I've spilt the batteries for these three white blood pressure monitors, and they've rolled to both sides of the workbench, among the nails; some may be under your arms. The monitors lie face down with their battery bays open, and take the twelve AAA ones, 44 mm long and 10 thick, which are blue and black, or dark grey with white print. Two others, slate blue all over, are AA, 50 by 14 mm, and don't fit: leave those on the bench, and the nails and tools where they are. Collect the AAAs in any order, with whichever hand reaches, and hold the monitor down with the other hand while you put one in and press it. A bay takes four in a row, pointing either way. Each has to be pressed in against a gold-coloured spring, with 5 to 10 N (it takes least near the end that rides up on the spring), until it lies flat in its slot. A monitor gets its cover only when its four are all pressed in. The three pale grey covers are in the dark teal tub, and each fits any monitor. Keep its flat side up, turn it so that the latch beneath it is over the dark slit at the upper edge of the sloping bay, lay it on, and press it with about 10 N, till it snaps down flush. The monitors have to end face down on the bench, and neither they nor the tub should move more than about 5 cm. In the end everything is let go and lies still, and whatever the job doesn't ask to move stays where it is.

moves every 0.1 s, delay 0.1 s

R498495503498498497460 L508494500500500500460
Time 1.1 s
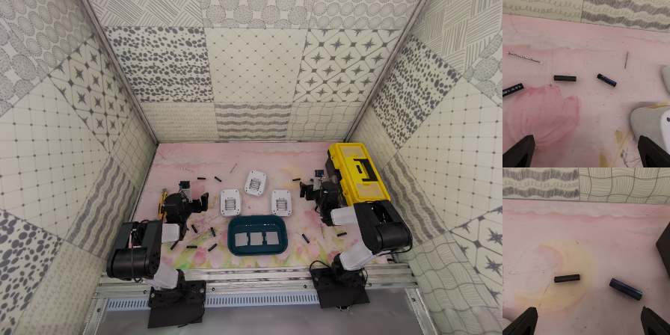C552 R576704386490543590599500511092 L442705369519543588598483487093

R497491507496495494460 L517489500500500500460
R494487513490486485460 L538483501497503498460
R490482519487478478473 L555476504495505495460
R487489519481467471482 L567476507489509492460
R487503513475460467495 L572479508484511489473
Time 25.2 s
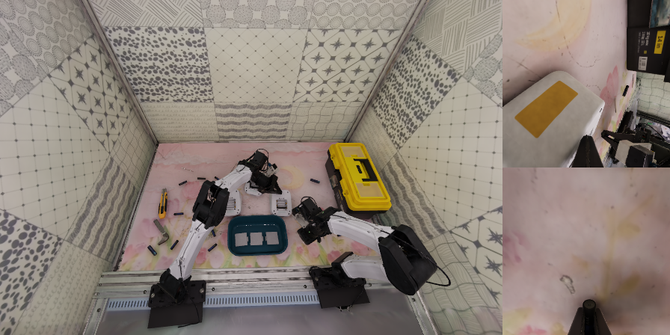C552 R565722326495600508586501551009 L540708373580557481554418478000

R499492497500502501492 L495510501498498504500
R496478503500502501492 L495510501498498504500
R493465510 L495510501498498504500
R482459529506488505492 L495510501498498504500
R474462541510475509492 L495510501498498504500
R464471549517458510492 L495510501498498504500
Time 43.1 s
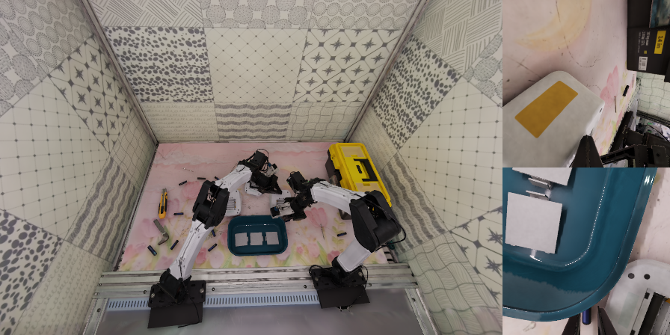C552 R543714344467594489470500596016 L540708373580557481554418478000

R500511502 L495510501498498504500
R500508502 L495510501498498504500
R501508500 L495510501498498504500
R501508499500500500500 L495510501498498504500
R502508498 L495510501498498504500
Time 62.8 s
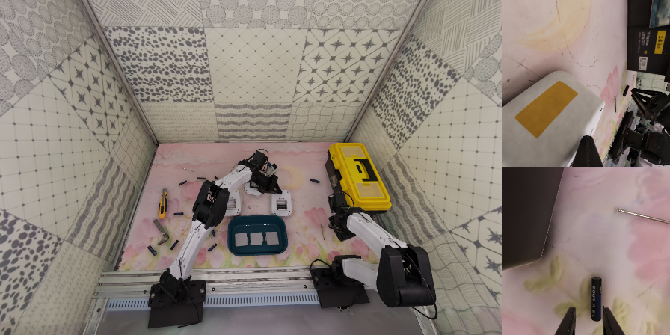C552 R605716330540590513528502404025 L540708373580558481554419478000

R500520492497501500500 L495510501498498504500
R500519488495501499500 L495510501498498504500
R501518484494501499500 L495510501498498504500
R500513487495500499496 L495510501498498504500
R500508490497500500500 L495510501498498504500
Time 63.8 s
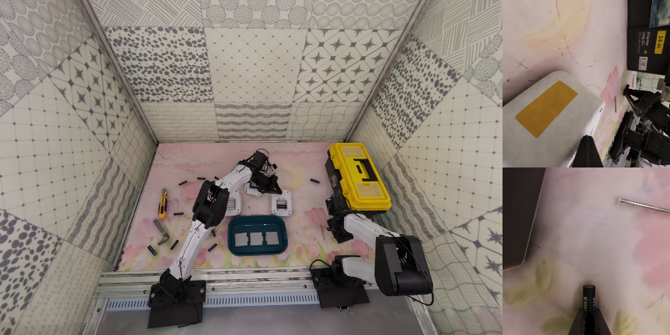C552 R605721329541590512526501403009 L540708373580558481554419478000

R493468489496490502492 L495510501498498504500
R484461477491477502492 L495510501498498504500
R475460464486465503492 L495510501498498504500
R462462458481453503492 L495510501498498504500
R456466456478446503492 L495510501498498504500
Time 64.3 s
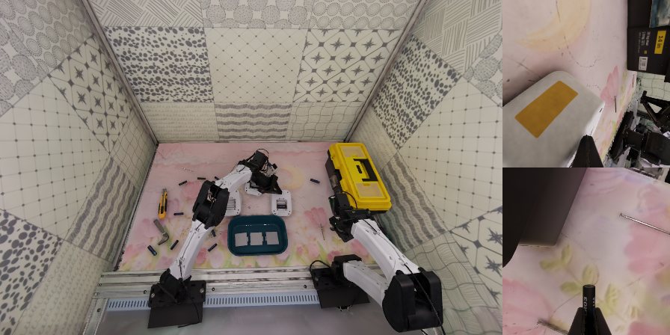C552 R601706328538590523546503411009 L540708373580558481554419478000

R449479474476439500492 L495510501498498504500
R447489492478436498492 L495510501498498504500
R448502514482433496492 L495511501498498504500
R449509530486429496492 L495510501498498504500
R447512542493425497492 L495510501498498504500
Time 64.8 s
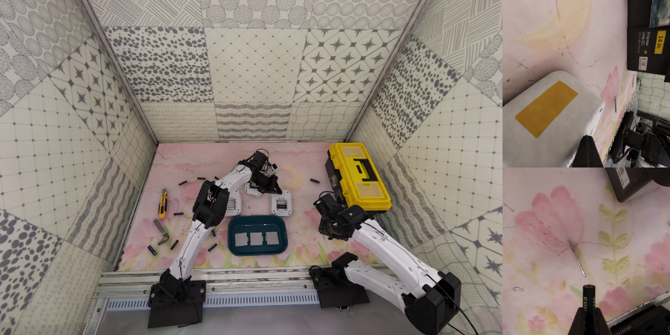C552 R583697325521594525594487468009 L540708373580558481554419478000

R442511550498420498492 L495510501498498504500
R439508554504419499492 L495510501498498504500
R436507556507419498492 L495510501498498504500
R435505556510422497492 L495510501498498504500
R435504556512425496492 L495510501498498504500
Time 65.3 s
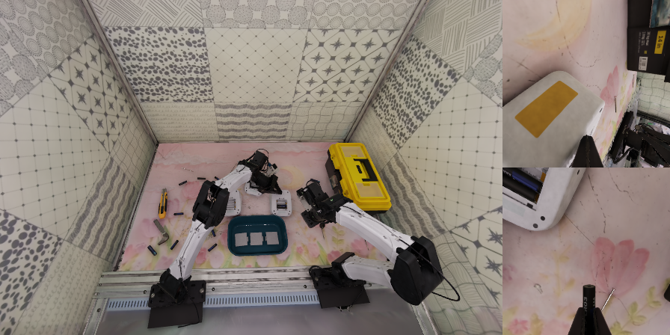C552 R567703342504595530582480553009 L540708373580558481554419478000

R437502552514430496492 L495510501498498504500
R440501547516435496492 L495510501498498504500
R447499538515445497492 L495510501498498504500
R452498531513453498492 L495510501498498504500
R464502519508467500492 L495510501498498504500
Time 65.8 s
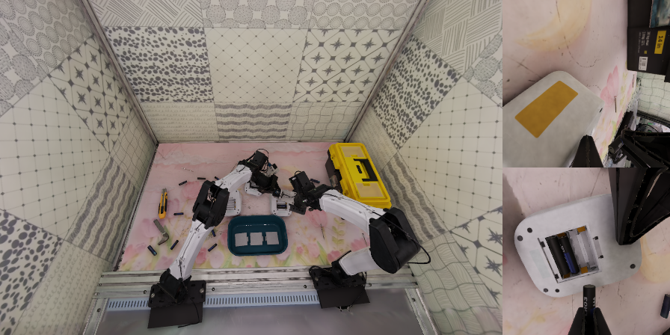C552 R551705360488591538525465590009 L540708373580558481554419478000

R474508509503478501492 L495510501498498504500
R482511500499486502492 L495510501498498504500
R485511497497490502492 L495510501498498504500
R486508496497492503492 L495510501498498504500
R486505497498494504492 L495510501498498504500
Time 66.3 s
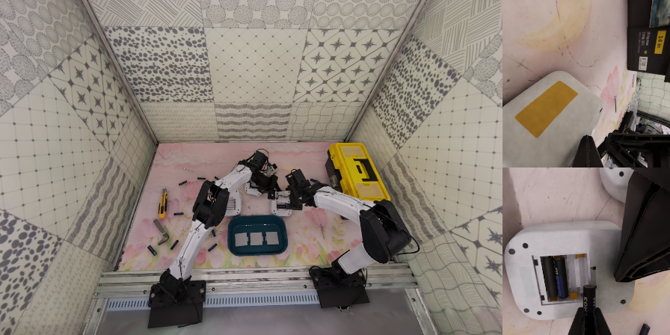C552 R547707364484591539506462592009 L540708373580558481554419478000

R486503497499495504492 L495510501498498504500
R486502497499495504492 L495510501498498504500
R487502497499495504492 L495510501498498504500
R487502497499495504492 L495510501498498504500
R488502497499495504492 L495510501498498504500
R492502498499497503492 L495510501498498504500
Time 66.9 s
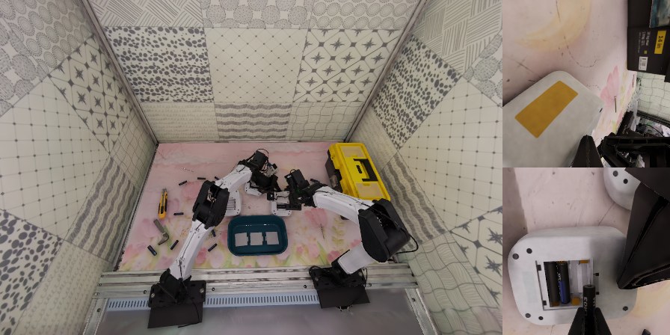C552 R545708364481591538504462592009 L540708373580558481554419478000

R496502498 L495510501498498504500
R499501499 L495510501498498504500
R500501499 L495510501498498504500
R501502498 L495510501498498504500
R501502498 L495510501498498504500
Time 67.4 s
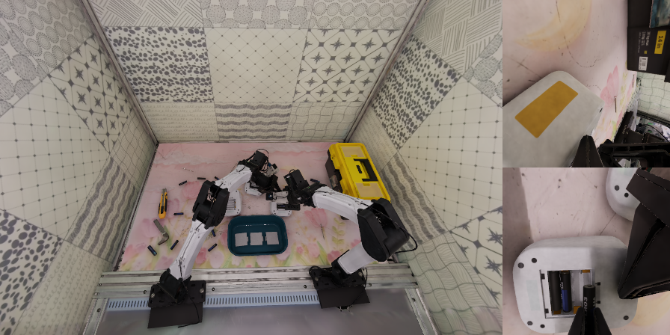C552 R543708364478590537502463593009 L540708373580558481554419478000

R501502499 L495510501498498504500
R502502499 L495510501498498504500
R502502499 L495510501498498504500
R502501499 L495510501498498504500
R502501499 L495510501498498504500
R502501499 L495510501498498504500
R501507497497500499492 L495510501498498504500
R501511496496500499492 L495510501498498504500
R500513495495500499492 L495510501498498504500
R500509496496500500492 L495510501498498504500
R500508497496500500492 L495510501498498504500
R500508497496500500492 L495510501498498504500
R500507497497500500492 L495510501498498504500
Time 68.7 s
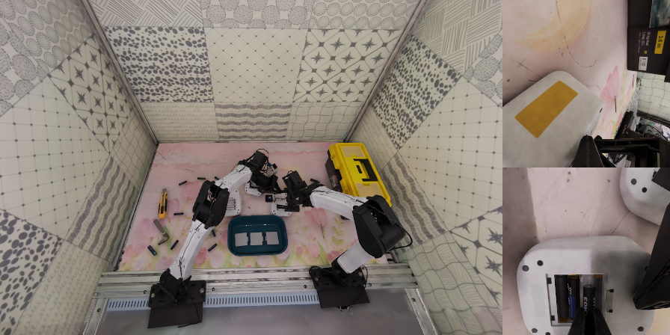C552 R543712363480592533501467594009 L540708373580558481554419478000

R500503498 L495510501498498504500
L495510501498498504500
R498499499 L495510501498498504500
R497499500499500502492 L495510501498498504500
R495499500499500503492 L495510501498498504500
R493499500499499505492 L495510501498498504500
R494499500499499504492 L495510501498498504500
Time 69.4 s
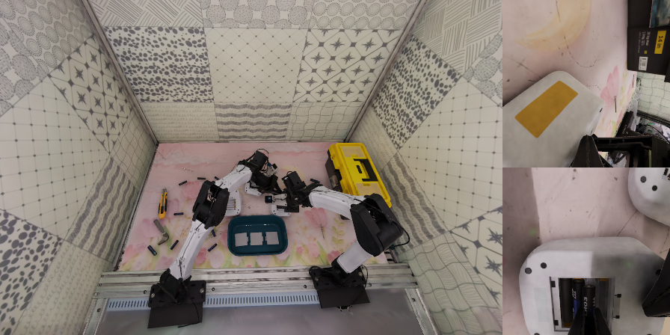C552 R543713362480593531501468595009 L540708373580558481554419478000

R495499500499500503492 L495510501498498504500
R497500500 L495510501498498504500
R498500500 L495510501498498504500
R498500500 L495510501498498504500
R498500500 L495510501498498504500
R498499500 L495510501498498504500
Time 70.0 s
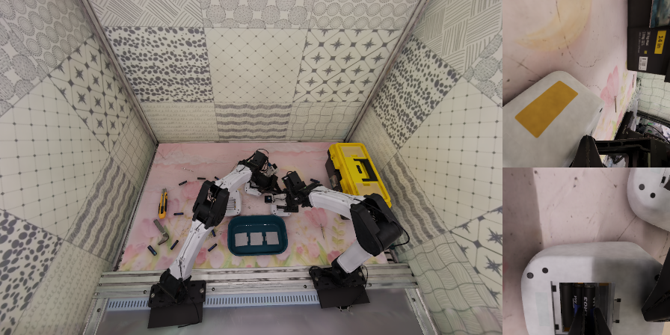C552 R542713362478592531501469595009 L540708373580558481554419478000

L495510501498498504500
L495510501498498504500
L495510501498498504500
L495510501498498504500
L495510501498498504500
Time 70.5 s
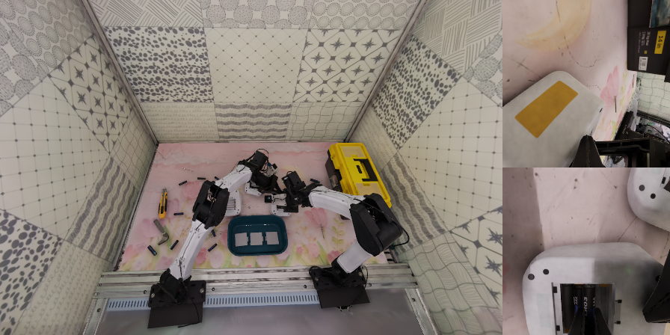C552 R542713362477592530502469595009 L540708373580558481554419478000

L495510501498498504500
R499499501500500501514 L495510501498498504500
R499499501500499501509 L495510501498498504500
R499499501500499501507 L495510501498498504500
R501499502 L495510501498498504500
R501499502 L495510501498498504500
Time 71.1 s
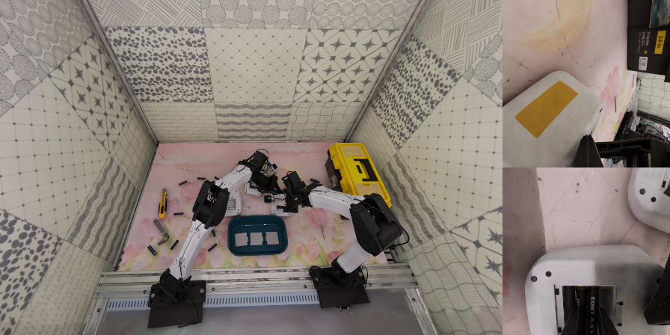C552 R541713362476592530502470595018 L540708373580558481554419478000

R501499502 L495510501498498504500
L495510501498498504500
R499487504505500501500 L495510501498498504500
R498475506508500503500 L495510501498498504500
R500476505507501502500 L495510501498498504500
R504479504506501500500 L495510501498498504500
R505489502504501499500 L495510501498498504500
R506497499501501498500 L495510501498498504500
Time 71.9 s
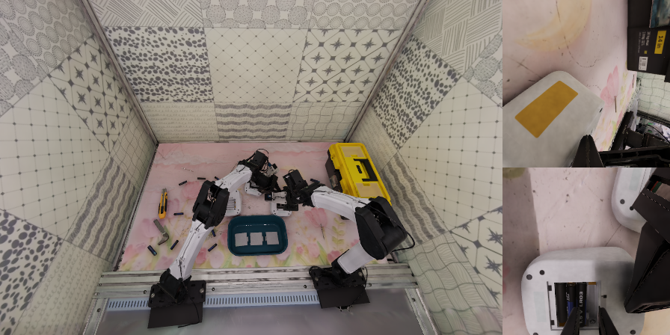C552 R540709363473590534502466594018 L540708373580558481554419478000

R506503497500501497489 L495510501498498504500
R506507496498501496489 L495510501498498504500
R507512495497501495500 L495510501498498504500
R508516495496501495500 L495510501498498504500
R509523493494501494500 L495510501498498504500
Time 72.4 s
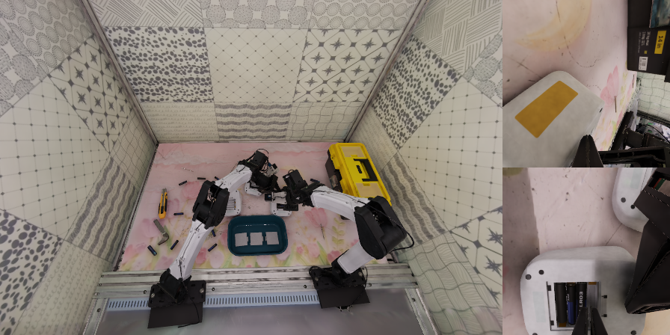C552 R540710363474591533502467594004 L540708373580558481554419478000

R510527492492501493500 L495510501498498504500
R509525491493500493500 L495510501498498504500
R509525490493500493500 L495510501498498504500
R510526488492500493500 L495510501498498504500
R511528487492501493500 L495510501498498504500
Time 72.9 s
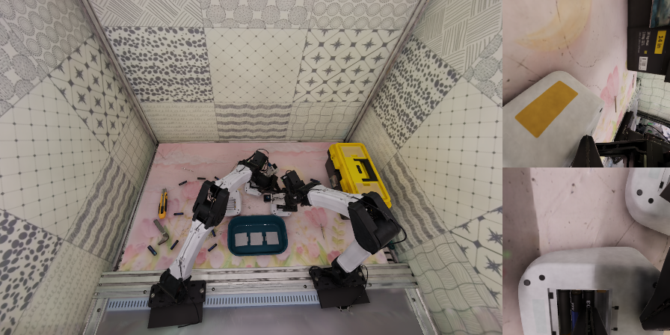C552 R540714363477593530501470595004 L540708373580558481554419478000

R512529487492501493500 L495510501498498504500
R512531486492501493500 L495510501498498504500
R510516490496501495500 L495510501498498504500
R507502494500501498500 L495510501498498504500
R507503494 L495510501498498504500
R508503494 L495510501498498504500
R508504494 L495510501498498504500
R508504494 L495510501498498504500
R507504494 L495510501498498504500
R507504494 L495510501498498504500
R507504494 L495510501498498504500
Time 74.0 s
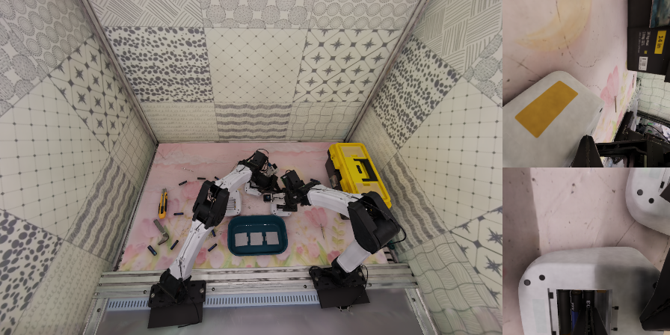C552 R540714363477593530501470595004 L540708373580558481554419478000

R507503494 L495510501498498504500
R506503494498500497500 L495510501498498504500
R506504494498500497500 L495510501498498504500
R505503495 L495510501498498504500
R504503495 L495510501498498504500
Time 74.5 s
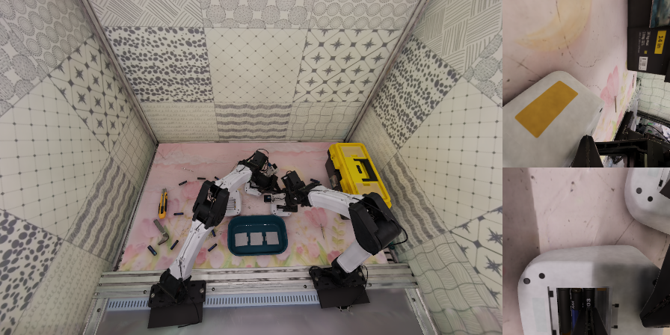C552 R541714363477592531502469595004 L540708373580558481554419478000

R503503496 L495510501498498504500
R502503496 L495510501498498504500
R503503496 L495510501498498504500
R502503496 L495510501498498504500
R502503496 L495510501498498504500
R502502496 L495510501498498504500
R502502496 L495510501498498504500
R502502496 L495510501498498504500
R501502497 L495510501498498504500
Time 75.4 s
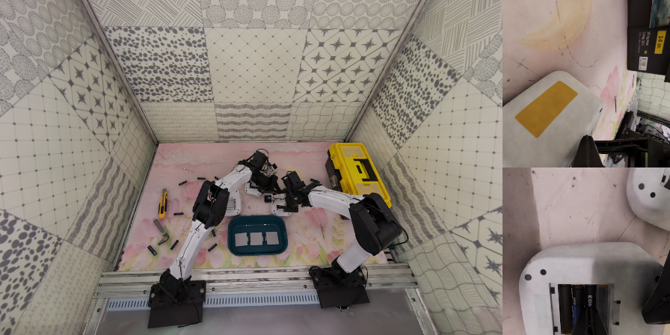C552 R542714362478593531501469595004 L540708373580558481554419478000

R500502498 L495510501498498504500
R499502500 L495510501498498504500
R499502501 L495510501498498504500
R498501502 L495510501498498504500
R496499505 L495510501498498504500
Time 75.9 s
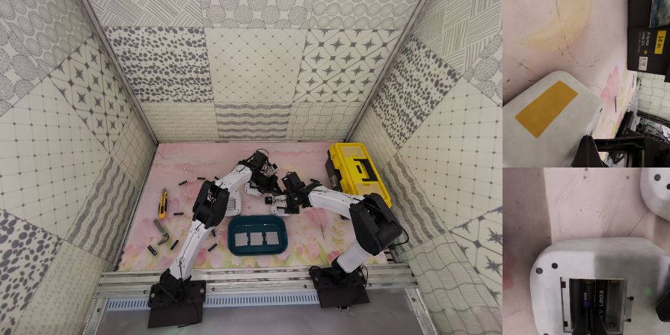C552 R543715360480594528501472596004 L540708373580558481554419478000

R496499506502500502500 L495510501498498504500
R496491504502500502500 L497497501498498504500
R497484501 L498484502498498504500
R496476500501501503500 L489478507497496507500
R496468500500503504500 L482474511496494507500
R493461504497507511500 L461474519493488512526
R488454512495511518500 L443474525491481518526
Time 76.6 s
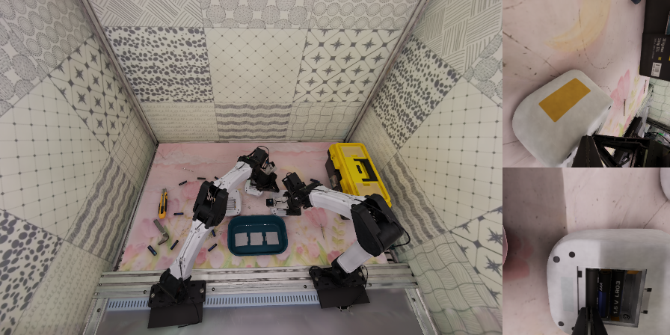C552 R545714357483596522501478597004 L535707376571569486566427481003

R485455517490516524500 L426477527490473524519
R486458519486519526500 L417482524490466529500
R485465521480520528500 L413489518491460532500
R485474521475520528500 L415484516496457532500
R486481521471521528496 L417479521504454530500
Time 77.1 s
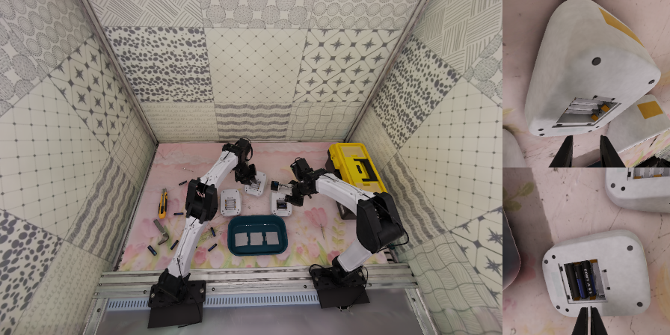C552 R545704363466594511525498597004 L504709387538592499591463517026

R485482520469521527500 L416477525510452529500
R486481519469520526500 L422481530516452526500
R487481519468519524500 L428487534521454523500
R490483516469517521500 L444490532523459518500
R492485514469515519500 L458487531525464514500
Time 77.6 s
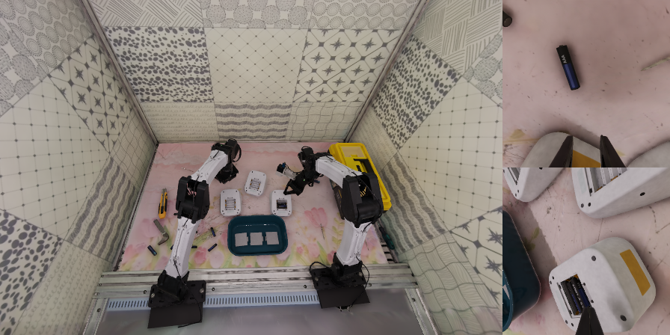C552 R544704371445582487545543578000 L470714392488598513578502563026

R494486510472513517500 L480483527521476506500
R495486509475512515500 L495482521516485500500
R495484506483508511500 L503484516511492495500
R493482505491505509500 L507488510507495494500
R493482504497503507500 L509489508505497493500
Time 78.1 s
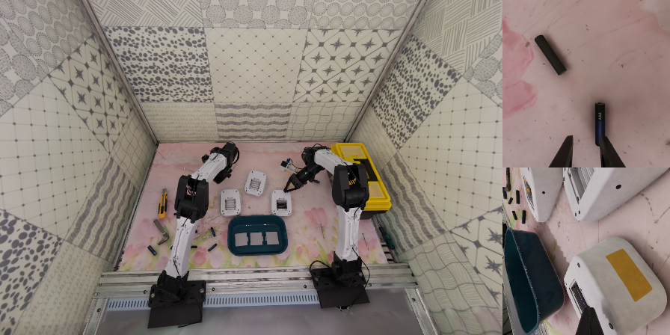C552 R545706374433568470548570553000 L460716397467592522562503579026

R493483505500503506500 L510490506504498492500
R494485508502503505500 L511490506504498492500
R494486509503502505500 L511490506504499492500
R495488508503502504500 L511490506504499492500
R497491506503501503500 L511490506503499492500
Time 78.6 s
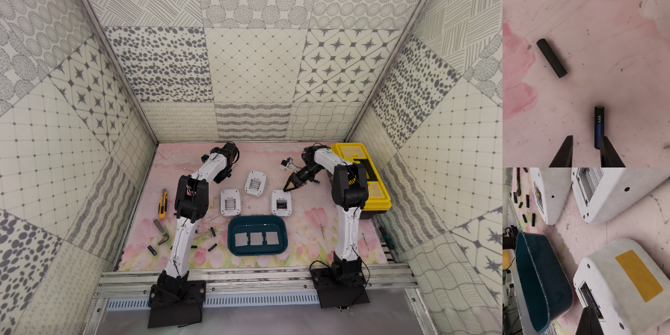C552 R543703374430565469546573550000 L460716398466591523560503580026

R499495503 L511490505503499492500
R500496502 L510490504503500493500
R500497502 L507490504503500494500
R501497501 L505490504502500496500
R501498501 L502490503502500498500
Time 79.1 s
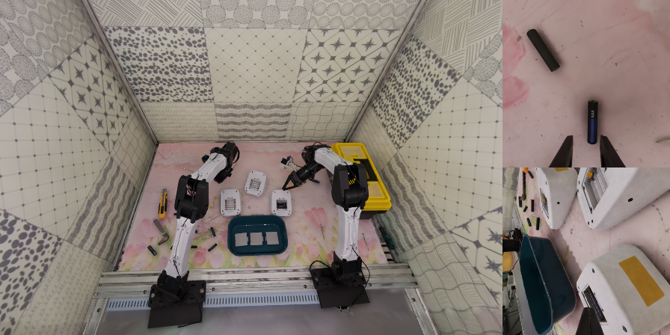C552 R543702375428563470545574550000 L462716398471593523560499580026

R501498501 L501490503
R501498501 L499494500
R500498501 L498497500
R500498501 L498500499
R500498501 L498501499
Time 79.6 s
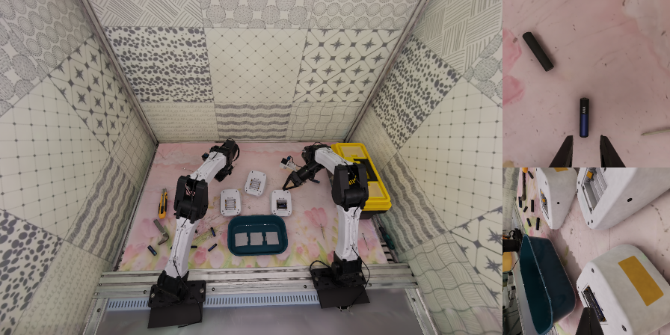C552 R543702375428563471545574550000 L463713399473593526560495580026

R500498501 L498501499
L498501499
hold
hold
hold
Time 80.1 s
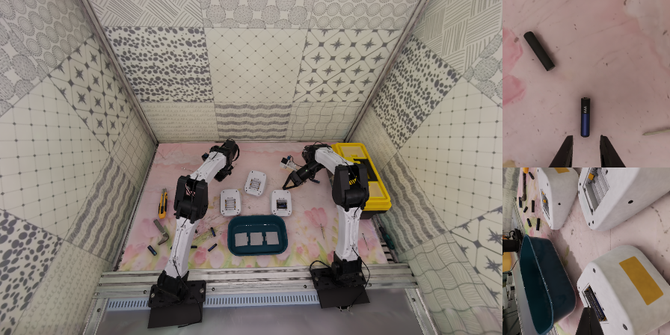C552 R543701375428563471545574551000 L463713399473593525560496580026

hold
R501508500 L498508504501500502500
R502514499 L498516507501501503500
R502519499 L498522506500501503500
R502524496 L498529502497501503500
R502524496 L497535499495501504500
R502524496497500499500 L497541495493501504500
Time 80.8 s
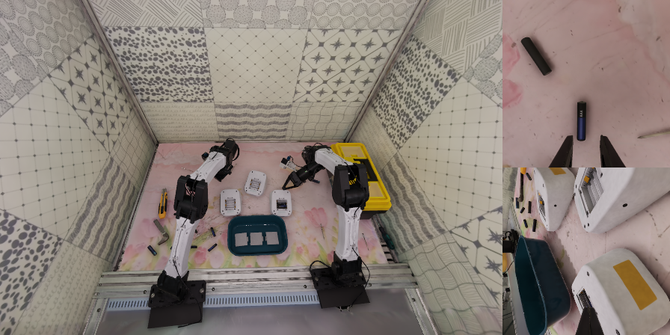C552 R543704376428564473545572553000 L463713401472592527559494580026

R503523496496500499500 L497542494492501504500
R504524495496500499500 L497539494493501503500
R505525494495500499500 L498533495494501503496
R505526492494500499500 L498527496495501503500
R504524493494499499500 L498525496496501503476
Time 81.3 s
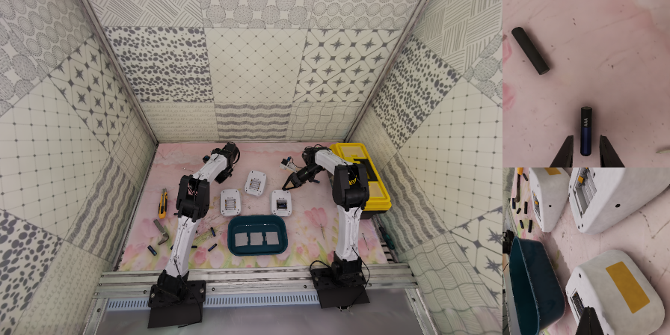C552 R543706377428564475545571554000 L462719400470593524560498580024

R503523492494499499500 L498524496496501502478
R503522492494499499500 L498523496496501502491
R503521492494499499500 L499524495495501502500
R502521492494499499500 L499523495495501502500
R502521492494499499500 L499523495495500502500
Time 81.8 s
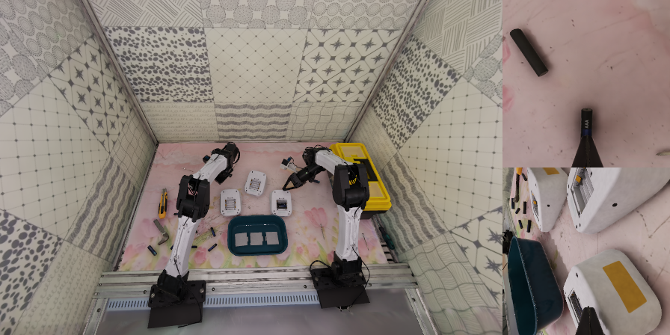C552 R544706377428564475545571554000 L462719400470592524560498580000

R502519492494499499500 L500510497498500501500
R502513495497500499500 L500498500501500499500
R503513496498499497500 L506484497499507499500
R503512498499499497500 L513470493497514500500
R503510500500499496500 L532453483495529501500
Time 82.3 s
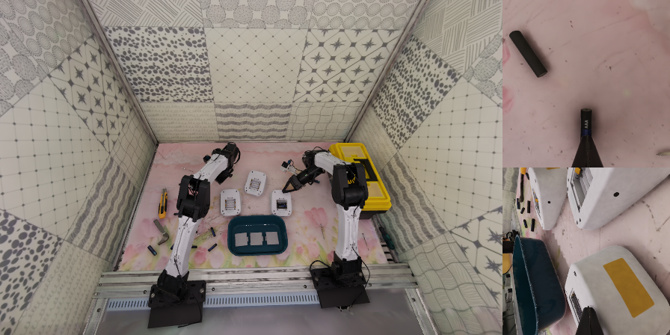C552 R543708375426561472543575550000 L462719400469592524562500578000

R503510500500499496500 L550436475494541502500
R503510500500499496500 L569428467495555502500
R503510500500499496500 L579429460495564503500
R503510500500499496500 L580445454496571506500
R503510500500499496500 L577463451496574509500
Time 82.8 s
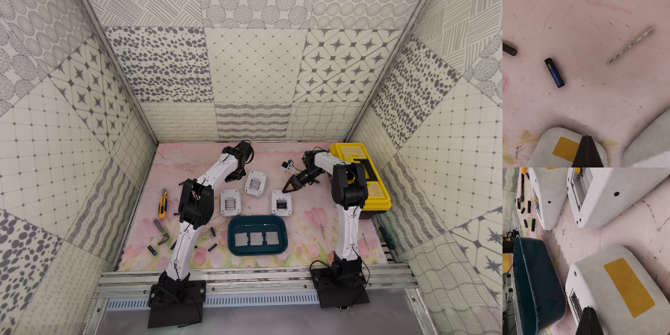C552 R543709375426561472543575550000 L482704391479593531594510533000

R503510500500499496500 L575478451498576511500
R503510500500499496500 L579481455502578510500
R503510500500499496500 L582481460506577510500
R503510500500499496500 L586478464510576509500
R503510500500499496500 L585481475512571508500
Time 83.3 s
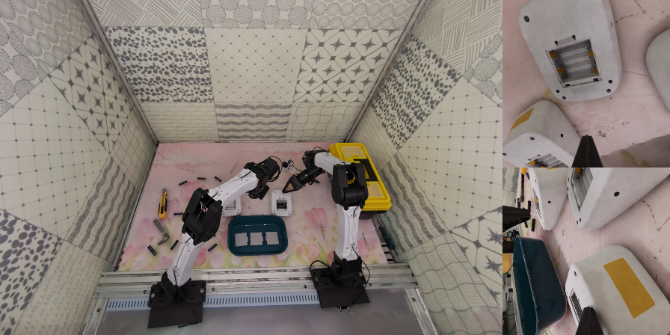C552 R543709375426561472543575550000 L510703370495594535578525443000

R503510500500499496500 L581487482514567508500
R503510500500499496500 L567493494514558507500
R503510500500499496500 L558499504513551507500
R503510500500499496500 L539503507509534504500
R503510500500499496500 L526501506505521501500
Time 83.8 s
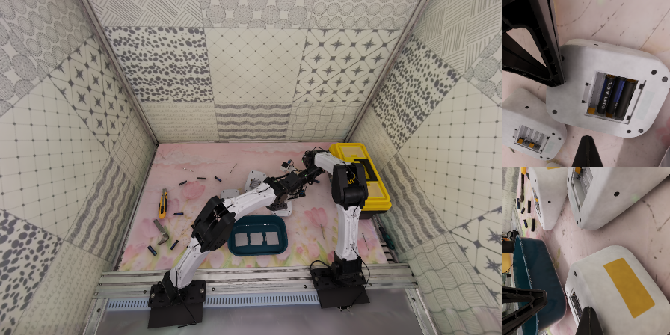C552 R543709375426561472543575550000 L534705364511590541514540409000

R503510500500499496500 L518497502503511498500
R503510500500499496500 L515494502502507496500
R503510500500499496500 L515492501501504495500
R503510500500499496500 L514492501501503494500
R503510500500499496500 L514491500501502494500
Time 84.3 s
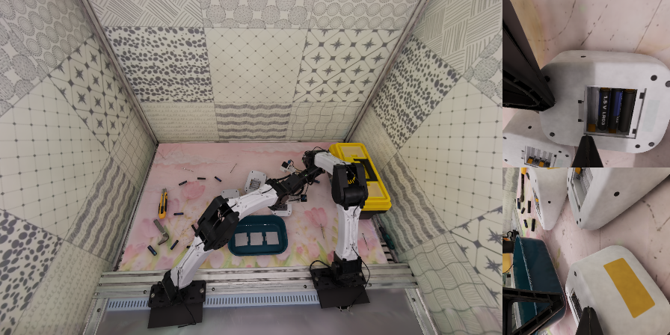C552 R543709375426561472543575550000 L536708365511590542500542409000

R503510500500499496500 L514490500501502494500
R503510500500499496500 L514490499501502494500
R503510500500499496500 L513490500501502494500
R503510500500499496500 L512490500501501494500
R503510500500499496500 L509491501501501495500
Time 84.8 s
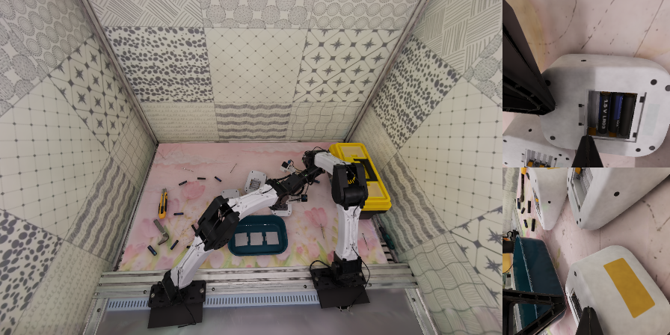C552 R543709375426561472543575550000 L537708365513590542501542409000

R503510500500499496500 L506492501501501497500
R503510500500499496500 L504494500
R503510501500499496500 L502495499
R503510500500499496500 L501497499
R503510501500499496500 L500497499
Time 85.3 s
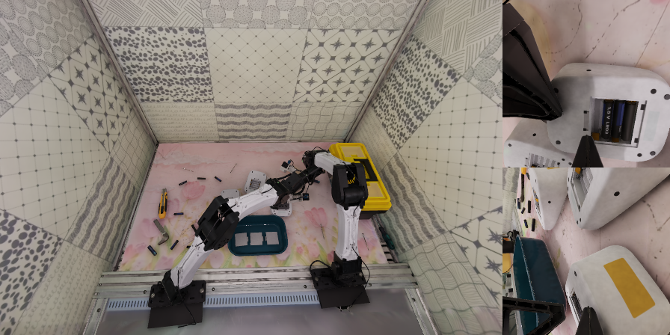C552 R543709375425560472543576550000 L539707365517589542501543410000

R503510501501499496500 L499497500
R503510501501499496500 L499498500
R503510501501499496500 L499498500
R503510501501499496500 L499498500
R503509501501499496500 L499498500
R504509500501499496500 L499498500
R504509500501499496500 L499498500
R504510500500499496500 L499498500
R503509500500499496500 L499498500
R503509500501499496500 L492489503
R503510501501499496500 L486481507
R503510501501499496500 L465472517500500500526
R504510501501499496500 L446467526500499499526
R503509500501499496500 L430478534498495498519
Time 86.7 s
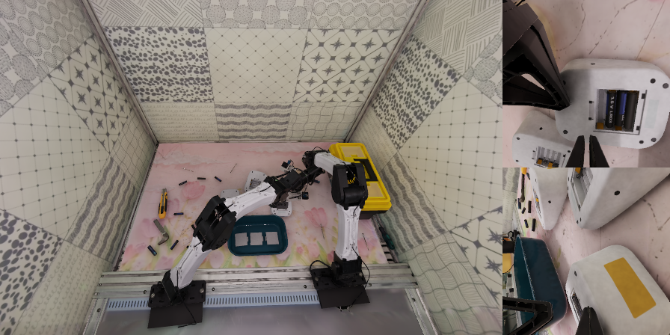C552 R543709375425560472543576549000 L535702367518589543500543410016

R503509500500499496500 L424495534496491499500
R503509500500499496500 L435512527493479495500
R503509500501499496500 L447522521490469491500
R503510501501499496500 L453523519489455486500
R503510501501499496500 L454520519489445483500
